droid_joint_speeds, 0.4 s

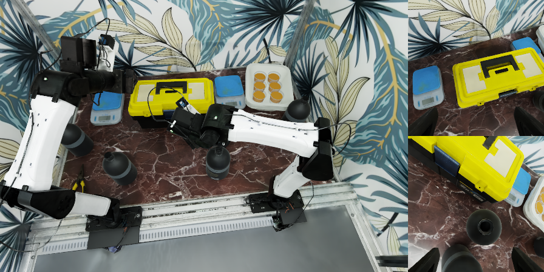R joints 67 86 84 -68 39 27, 218 -49 245, 66 2 -75, 42 -84 35, 80. L joints -19 79 100 -60 0 0, 351 190 368, 73 -24 -64, -31 -95 0, 86. Camera -181 -28 852, 51 -4 -86, -10 -99 -2

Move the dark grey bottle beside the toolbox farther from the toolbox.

[-0.06, -0.07, -0.15, 0.12, -0.01, -0.08, 0.10, 0.00, 0.00, 0.00, 0.00, 0.00, 0.00, 0.04]
